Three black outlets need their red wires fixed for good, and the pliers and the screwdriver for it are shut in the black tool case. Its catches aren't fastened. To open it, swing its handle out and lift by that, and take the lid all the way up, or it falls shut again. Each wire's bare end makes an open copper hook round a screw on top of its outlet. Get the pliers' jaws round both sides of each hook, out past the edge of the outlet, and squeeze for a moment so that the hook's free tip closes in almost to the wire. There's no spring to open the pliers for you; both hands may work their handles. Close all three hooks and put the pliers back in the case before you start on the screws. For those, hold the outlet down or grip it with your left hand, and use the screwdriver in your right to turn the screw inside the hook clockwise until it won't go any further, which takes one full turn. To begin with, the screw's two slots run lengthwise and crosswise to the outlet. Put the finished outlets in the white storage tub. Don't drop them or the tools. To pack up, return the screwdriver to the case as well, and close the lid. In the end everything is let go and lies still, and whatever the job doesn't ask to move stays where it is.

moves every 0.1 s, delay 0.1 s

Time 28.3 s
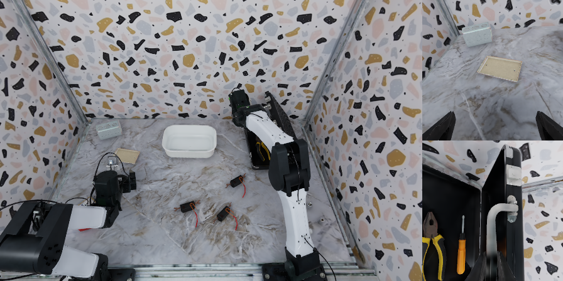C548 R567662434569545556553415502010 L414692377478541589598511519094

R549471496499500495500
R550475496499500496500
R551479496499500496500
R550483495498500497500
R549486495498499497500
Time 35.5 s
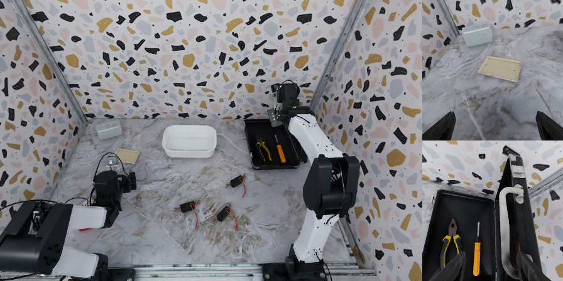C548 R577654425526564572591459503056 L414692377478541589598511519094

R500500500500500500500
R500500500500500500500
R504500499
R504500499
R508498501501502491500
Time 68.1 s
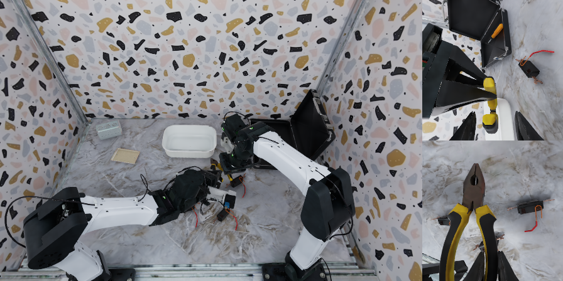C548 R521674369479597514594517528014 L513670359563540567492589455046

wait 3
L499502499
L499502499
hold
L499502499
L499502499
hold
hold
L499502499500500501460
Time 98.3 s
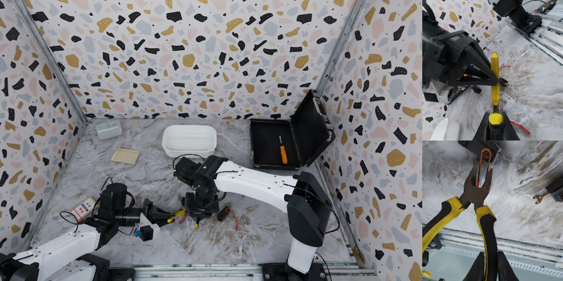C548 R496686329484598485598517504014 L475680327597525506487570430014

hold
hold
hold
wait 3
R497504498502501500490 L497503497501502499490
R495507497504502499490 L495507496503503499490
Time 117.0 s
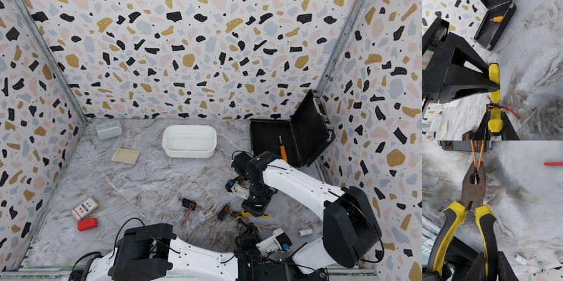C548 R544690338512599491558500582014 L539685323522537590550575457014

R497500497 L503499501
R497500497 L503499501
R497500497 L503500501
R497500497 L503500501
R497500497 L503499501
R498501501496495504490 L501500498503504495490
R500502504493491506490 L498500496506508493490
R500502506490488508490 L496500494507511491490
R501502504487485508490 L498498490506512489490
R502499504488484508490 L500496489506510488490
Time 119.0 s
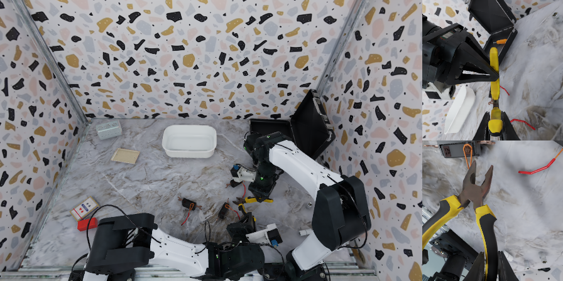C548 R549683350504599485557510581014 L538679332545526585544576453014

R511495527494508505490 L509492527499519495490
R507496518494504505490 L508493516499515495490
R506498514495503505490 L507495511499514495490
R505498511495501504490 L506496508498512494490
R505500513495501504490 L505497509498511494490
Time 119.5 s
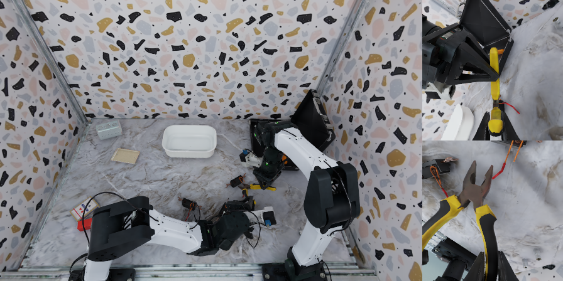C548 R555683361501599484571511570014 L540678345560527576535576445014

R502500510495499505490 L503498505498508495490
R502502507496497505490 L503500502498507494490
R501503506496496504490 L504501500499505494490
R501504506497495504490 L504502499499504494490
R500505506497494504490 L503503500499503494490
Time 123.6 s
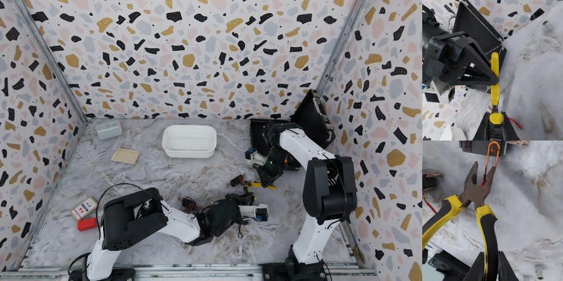C548 R557691365491598484573517566014 L542685350571522566529577443014

R500510502 L499512500
R500510502 L498512500
R501509502 L498512500
R501509502 L499512500
R501509502 L499511500
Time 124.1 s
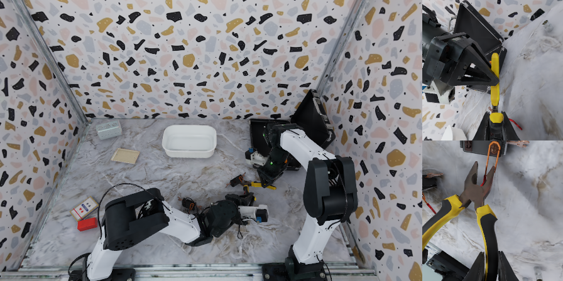C548 R557691366490598485572517567014 L542685350572521566529578444014

R501508502 L498510500
R501503503 L498506501
R502498504 L499501502
R502497504 L499500502
R502497504 L499500502
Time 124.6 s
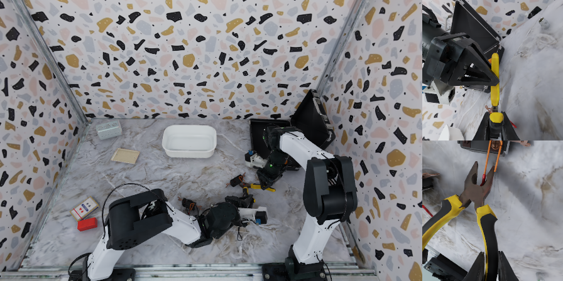C548 R557694365489598484572518567014 L542688350572522566528578444014

R502497504 L499500502
R502497504
R502497504
R502497503
R502498502
R502499502
R502499501
R502499501
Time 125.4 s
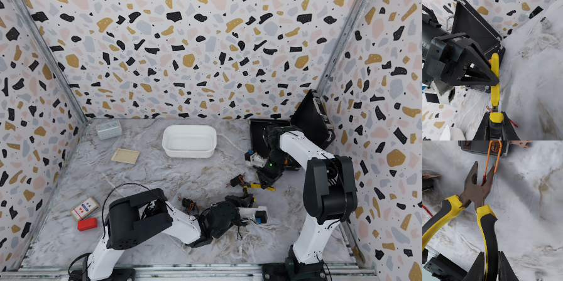C548 R557693366490598485572518567014 L542687350572522566528578444014

L499502499
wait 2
R501496501 L500497499
R501492501 L500493499
R501489501 L500489499
R501488500 L499488499
R502491500 L501492500
R504495501 L503495500
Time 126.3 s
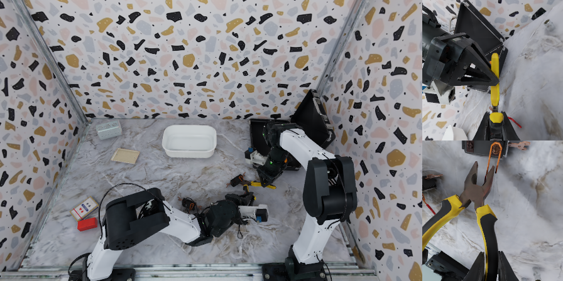C548 R557690366491598485572517567014 L542684351571521567529578444014

R506497502 L504498501
R507498502 L505499501
R505499502 L504500501
R504500501 L503501500
R503501501 L502501500
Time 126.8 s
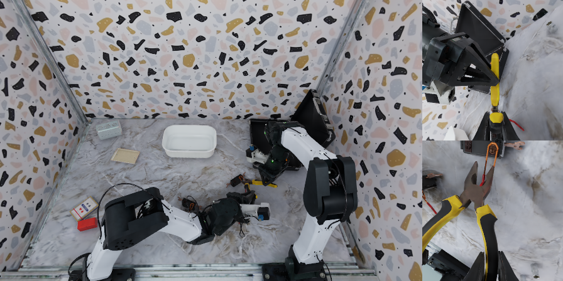C548 R558689367491598485572517567014 L543683351571522567529578444014

R503501501 L501502499
R503501501 L501502500
R502501501 L501502500
R502501501
R501502501
R501501501
L500502500
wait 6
R500504503500497500490 L499504501500499499490
R500506505500496500490 L499507501501499498490
R500506505500495500490 L499507501
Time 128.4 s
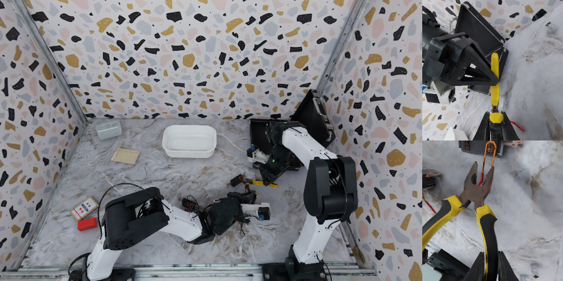C548 R558690367490598485572517567014 L544684352571522567528578444014

R500505503500496500490 L499507499
R500503501501496500490 L499506498501499498490
R500504500501496500490 L499507498
R500506500500496500490 L499508498
R501506499500496500490 L498507498
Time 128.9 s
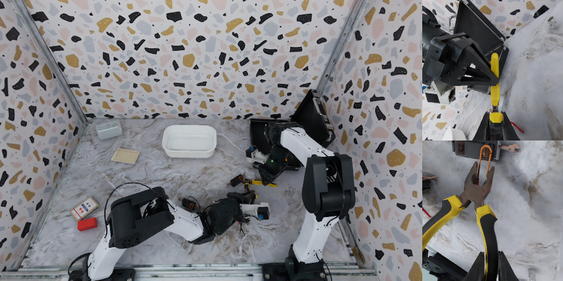C548 R558692369491599486572517568014 L544687353571520568529579446014

R500504498500496500490 L497506497
R500502497500497500490 L498504497
R500502497499497500490 L497504497
R500502497499497500490 L498503497
R500502497499497500490 L498503497
R500502497499497500490 L497503497
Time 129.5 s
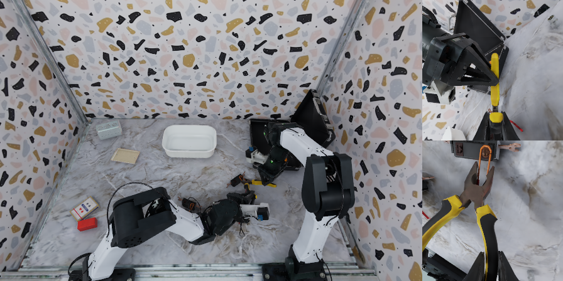C548 R558693369491599486571517568014 L544687353571520568530579446014

R500502497499497500490 L498503497
R501501497 L498503497
R501501497 L498502497
R501500497 L498502498
R501500498 L498502498
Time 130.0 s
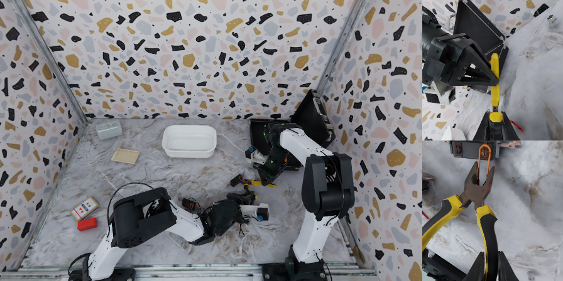C548 R558693369490598486571517569014 L543688353571520568530579446014

R501500498 L498502498
R501500498 L498502498
R501500498 L498502498
R501500498 L498502498
R502500498 L498502498
R502500498 L498502498
R501500498 L498502498
R502500498 L498502499
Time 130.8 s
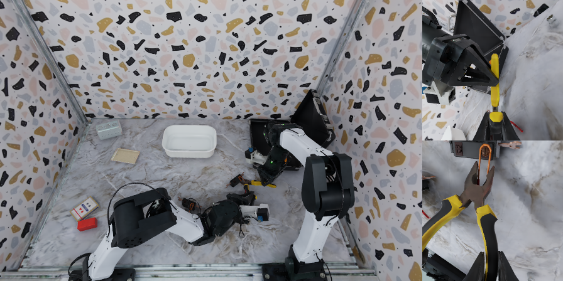C548 R558693369490598485570517569014 L543688353571520568530579446014

R501499496501502497490 L501501499498497502490
R500498495502505495490 L503501500496494503490
R498497493503508494490 L505499502496492505490
R498495493504512492490 L507497504495490505490
R496494492505514491490 L506497505494490505490
R495494492505515490490 L505497505494490505490
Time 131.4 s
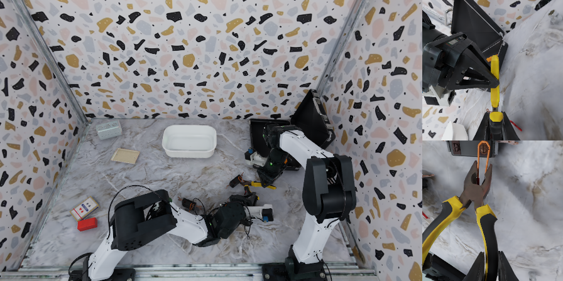C548 R557693367493599487572514568014 L546688352564525573529579447014

R495494493505516491490 L504498504495490504490
R495494494505516492490 L505498504495491504490
R496494495505514493490 L504498504496493503490
R497494496504513495490 L503498504496495502490
R496494497503513496490 L502498505497496500490
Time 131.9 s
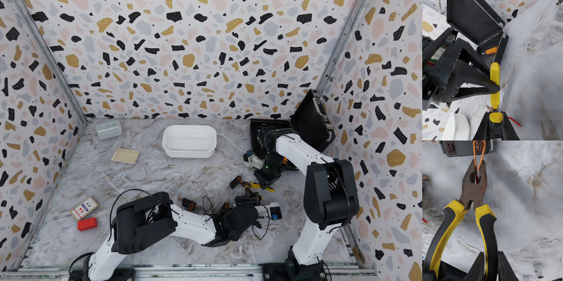C548 R557693365499600491576507565014 L547687352555531578529580447014

R496495498503513497490 L502498505497498500490
R497495498503513497490 L502497505498498499490
R497495498503513497490 L502498505
R496495498503513497490 L502497504
R496495498502512498490 L502497504
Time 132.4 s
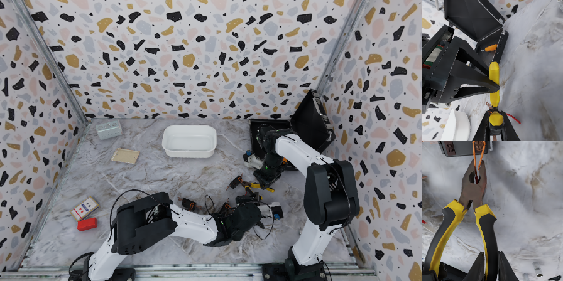C548 R557692365502600492577503564014 L548688352553533578529579447014

R496496498501511500490 L502497503
R495497498500510501490 L502497503
R495497498500509502490 L502497503
R495498498500508503490 L501497502
R495498498499507503490 L501498502
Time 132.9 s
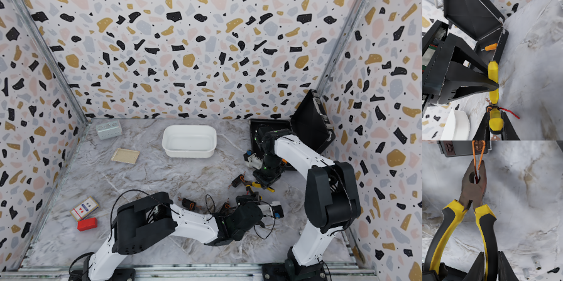C548 R558692365506600494579499561014 L548688352552534578529579446014

R494499498499506504490 L501498502
R494499499499505504490 L501498502
R493499499499504504490 L501498501
R493499499499502504490 L501498501
R493499499499501504490 L501498500
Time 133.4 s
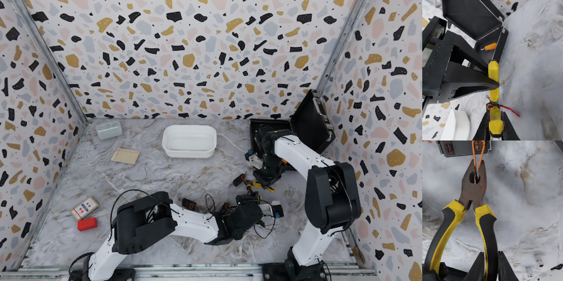C548 R558692365507600494583498556014 L547688353552535578528579446014

R493499499499500504490 L501498500
R494499499499499504490 L502497500500501497490
R494499499499499504490 L502497500500501497490
R494499499499499504490 L502498499499501497490
R496500501498495507490 L499498498501504494490
R499500504496491509490 L496498497502508492490
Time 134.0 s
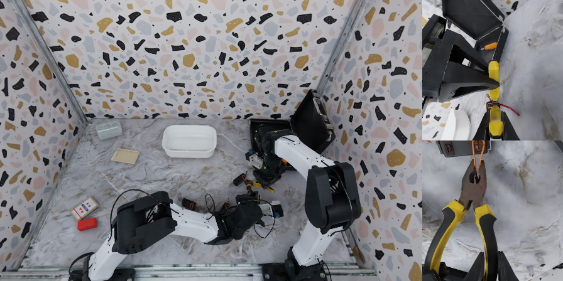C548 R558692365506600494583498555014 L547688353552534578528580446014

R500501506495488511490 L494498496503511490490
R502502507494484510490 L494498495504513490490
R503503505493482509490 L495496493504513490490
R503502504494482508490 L496495492504512491490
R502499501495484507490 L499492491503510493490
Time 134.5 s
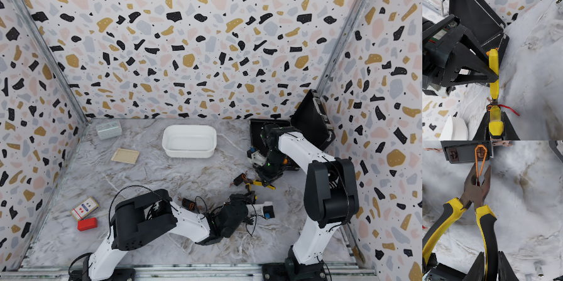C548 R559692368497600491580508560014 L544689354563526573530579446014

R501497499496486505490 L500490491502507495490
R500487498496488504490 L501481491501506497490
R499478497496488504490 L501472490501506497490
R497475497497490506490 L498468491501508500490
R496477496499493508490 L496469491502510503490
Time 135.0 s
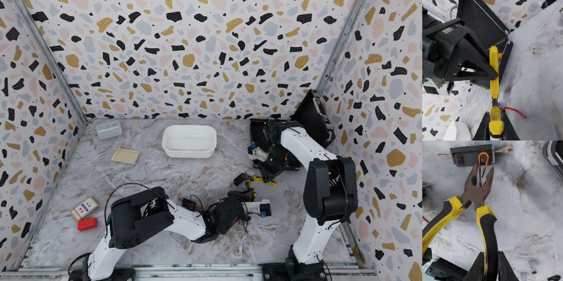C548 R559686370494599491579510561014 L543683355565523572531579447014

R493480495501498508490 L496473493503509508490
R490480494504503506490 L497474495503509510490
R486478495507508505490 L497473498505508513490
R484478497509512505490 L496474501506507515490
R480483498509514506490 L494479503506507517490
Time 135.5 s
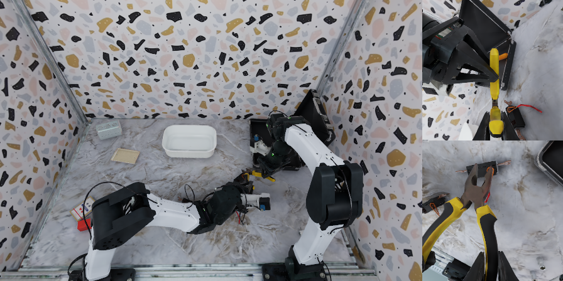C548 R555679370487599499586512549014 L541675357566529569518584448014

R477487500508515507490 L493483504506507519490
R479490501507511507490 L493488503505506516490
R482492501506506506490 L494491501505505513490
R485493501505502504490 L495493499505505510490
R486493502505500504490 L495493499505505509490
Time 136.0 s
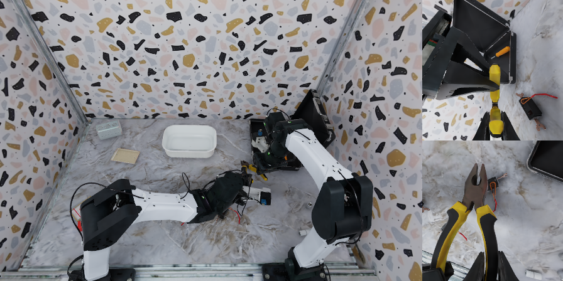C548 R550675369483598509595514528014 L539671360563537569502587451014

R486492502506500504490 L495492499505505509490
R488492501506499503490 L496492498505504508490
R491493501506496503490 L497493497505504506490
R493494501505493502490 L498495496504504504490
R494496502505492501490 L499496496504503503490
